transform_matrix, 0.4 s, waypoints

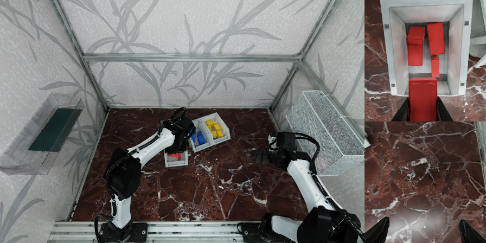R 294 -356 137, 47 -9 -88, -18 -98 0, 91. L 346 91 118, 24 6 -97, 11 -99 -3, 31. Camera -106 58 904, 63 0 -78, 0 -100 0
right matrix: 0.863 -0.181 0.471 0.294 -0.157 -0.983 -0.090 -0.356 0.479 0.003 -0.878 0.137; gripper: 0.091
left matrix: 0.964 0.110 0.244 0.346 0.098 -0.993 0.059 0.091 0.249 -0.033 -0.968 0.118; gripper: 0.031

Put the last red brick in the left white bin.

right matrix: 0.863 -0.181 0.471 0.294 -0.158 -0.983 -0.090 -0.356 0.479 0.003 -0.878 0.137; gripper: 0.093
left matrix: 0.962 0.122 0.244 0.349 0.101 -0.990 0.095 0.098 0.253 -0.067 -0.965 0.116; gripper: 0.000
